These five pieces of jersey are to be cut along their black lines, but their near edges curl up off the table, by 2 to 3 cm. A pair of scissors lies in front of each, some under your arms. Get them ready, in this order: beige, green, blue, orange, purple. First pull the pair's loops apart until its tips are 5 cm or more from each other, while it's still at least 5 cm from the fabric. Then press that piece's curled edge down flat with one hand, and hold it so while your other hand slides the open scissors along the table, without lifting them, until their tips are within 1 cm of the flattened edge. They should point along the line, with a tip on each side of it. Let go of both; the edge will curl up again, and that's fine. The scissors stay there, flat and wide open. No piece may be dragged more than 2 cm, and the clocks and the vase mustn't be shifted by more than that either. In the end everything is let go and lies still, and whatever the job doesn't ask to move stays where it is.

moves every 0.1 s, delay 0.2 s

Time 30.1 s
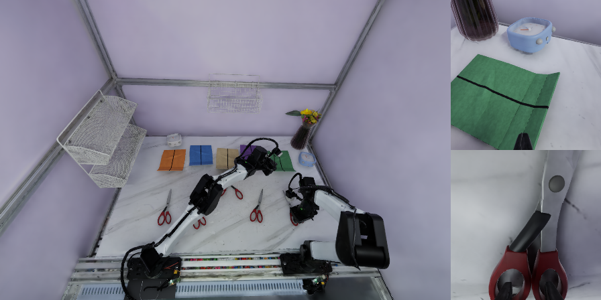C548 R594715334501600498593500538024 L577700404582544536541499409000

R500502503
R500502503
R500501502
hold
hold
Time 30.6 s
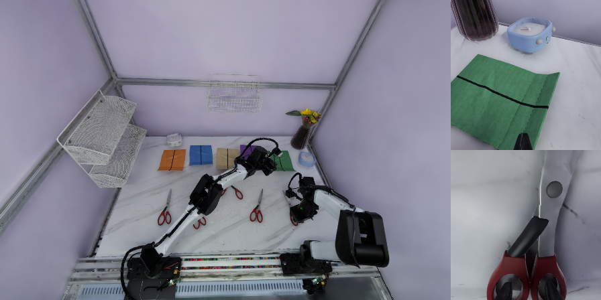C548 R594716334501600498593500537024 L577700404582544536541499409000

hold
hold
R500500500500500500518
R500500500500500500518
R500500500500500500510
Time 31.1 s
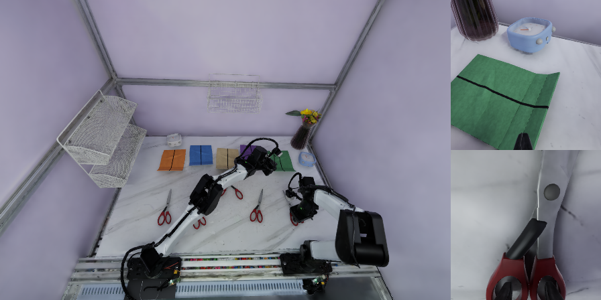C548 R594716334501600498593500537028 L577700404582544536541499409000

hold
hold
hold
R500500500500500500518
R499500500500500500518
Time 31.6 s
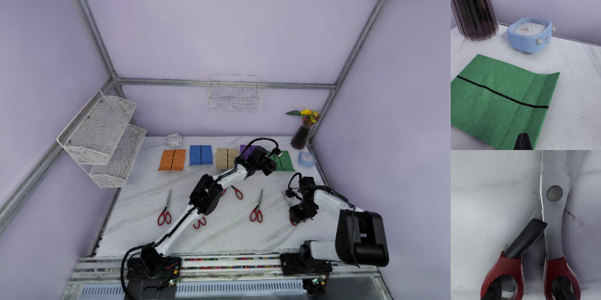C548 R594716334501600498593500537041 L577700404582544536541499409000

R499500500500500501510
hold
hold
hold
R499500499499500501518 L501507499500500501500
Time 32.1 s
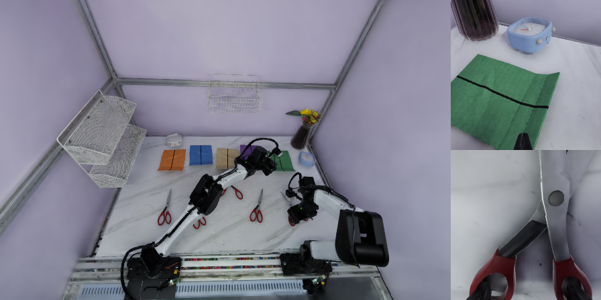C548 R594716335501600499593499537059 L577700404582544536541499409000

R499500499499500501518 L501513499499500502500
R499500500500500501528 L502520499499500503500
R499499500500500500518 L501527500498499504500
R499499500500500500510 L501536499498499505500
L501545498498499506500
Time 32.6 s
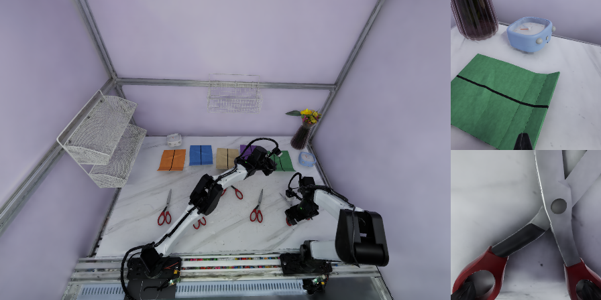C548 R594716335501600498593500537089 L577700404582545536541499409000

L501551497498500507500
L501552496498500507500
L501542497499500506500
L501529499500500504500
R500499507500503500500 L501518500
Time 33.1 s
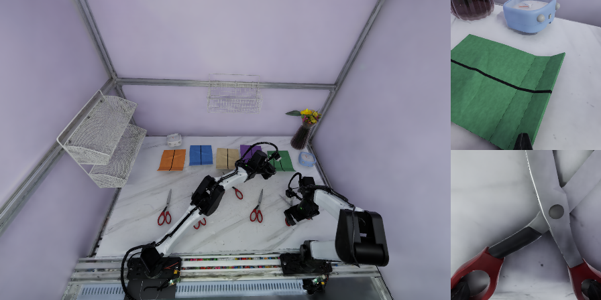C548 R594716335501600498593500537094 L577710403580550535541498409000

R499498514500506500500 L501513501
R497498526500511500500 L501513501
R496498536501514500500 L501513501
R495499542503516499500 L501513500
R495500543504516499500 L500512499
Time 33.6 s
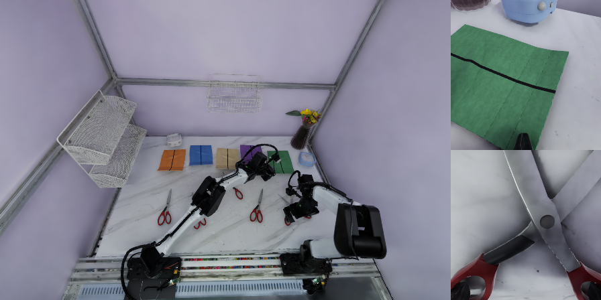C548 R593716337500600495595501530094 L577713403579551535541498409000

R497500534505512499500 L500507499
R498500532505509499500 L500503499
R499500531505507499500 L500503499
R499501532505506499500 L500503499
R499501528505504499500 L500503499
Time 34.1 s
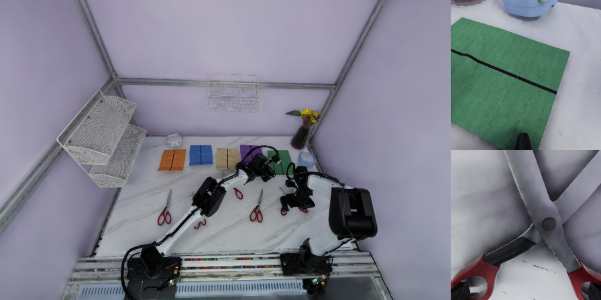C548 R591715347500600493599501515094 L577715403578551535541500409000

R500501524505503499500 L500503499
R500501524505501499500 L500503499
R500501525505500499500 L500503499
R500502525505500499500 L500503499
R500502524506500499500 L500503499
